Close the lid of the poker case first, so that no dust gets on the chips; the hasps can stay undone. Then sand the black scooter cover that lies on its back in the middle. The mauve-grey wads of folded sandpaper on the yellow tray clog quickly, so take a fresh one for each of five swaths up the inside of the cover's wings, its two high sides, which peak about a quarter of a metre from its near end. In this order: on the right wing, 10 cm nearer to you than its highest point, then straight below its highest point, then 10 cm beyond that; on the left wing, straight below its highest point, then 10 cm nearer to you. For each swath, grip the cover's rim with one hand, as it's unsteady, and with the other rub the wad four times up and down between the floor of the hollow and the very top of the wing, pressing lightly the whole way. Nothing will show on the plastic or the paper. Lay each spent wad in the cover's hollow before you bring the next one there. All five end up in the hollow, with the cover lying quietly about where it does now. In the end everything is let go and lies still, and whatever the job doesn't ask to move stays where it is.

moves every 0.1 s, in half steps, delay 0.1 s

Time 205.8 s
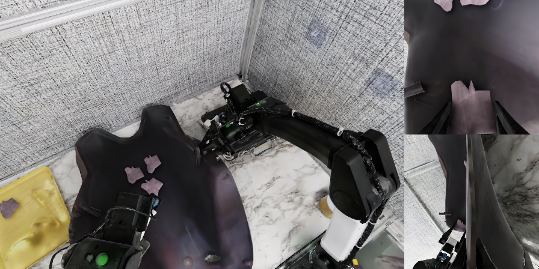C558 R491645325417547469555581478011 L445646270461588528574548453051

L520608521500478504490
L521608519502476501490
L521604515503474499490
L526600515506472497490
L527600514508470495490
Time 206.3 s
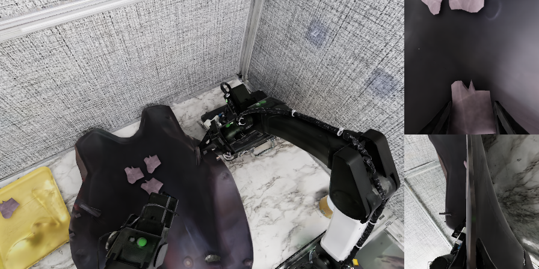C558 R491645325417547469555581478011 L450661274455585527576552462051

L540590523512468491490
L545578529516468489490
L539556528513474489490
L542536532517474487490
L540530535517474487490
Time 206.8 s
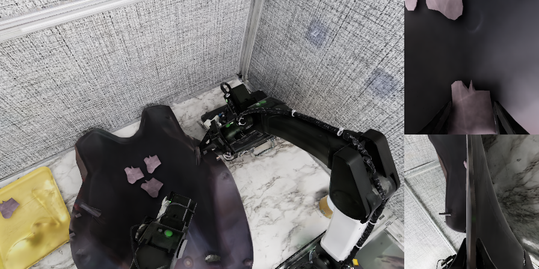C558 R491645325418547469555581478011 L457672276453585525582552477051

L542528534515476486490
L543528530513480487490
L531526523509484489490
L511510516506488497490
L495494513505490503490
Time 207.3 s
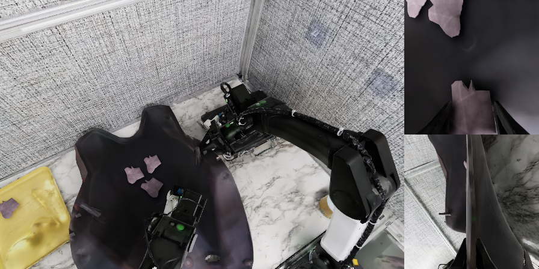C558 R491645325418547469555581478011 L462673280454585528586549491051

L494496510502492504490
L494500510502494504490
L496506507
L497508505
L499508506
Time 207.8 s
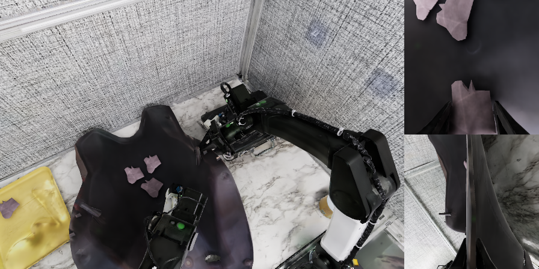C558 R491645325418547469555581478011 L462672281453584529586550494051

L499508506
L499508506
L500510504
L499512502
L500508500
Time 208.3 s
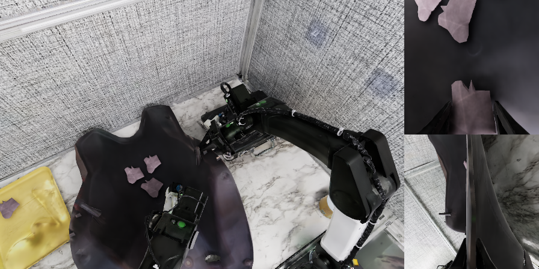C558 R491645325418547469555581478011 L462672282453583529586551496051

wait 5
L494514494496500500490
L489528487493498500490
L467518473485504514490
L443508459478510526490
L427482455475514534490
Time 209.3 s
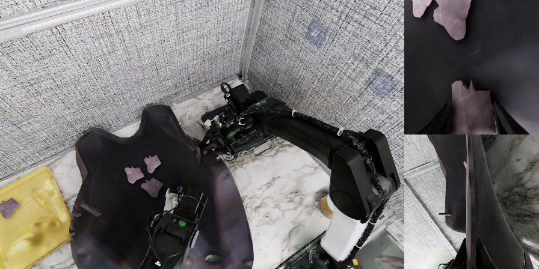C558 R491645325418547469555581478011 L461674281451583527585552494051

L417458451473514538490
L415430452475514539490
L421408456478514533490
L441396463483516525490
L450392466485516521490
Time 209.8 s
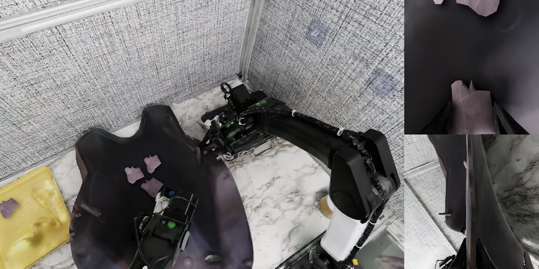C558 R491645325417547469555581478011 L451667276439576523574565482051

L452396467486514515490
L456400469487514511490
L459408467487514502490
L460410465488514497490
L456414460490512494490
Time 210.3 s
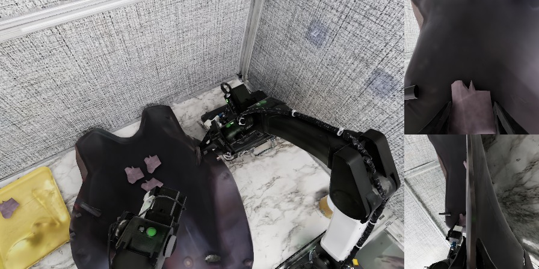C558 R491645325417547469555581477011 L444650273437574523569568473051

L454418456490512489490
L451426450489512484490
L450432447488512481490
L447438443488514477490
L448444439490514473490
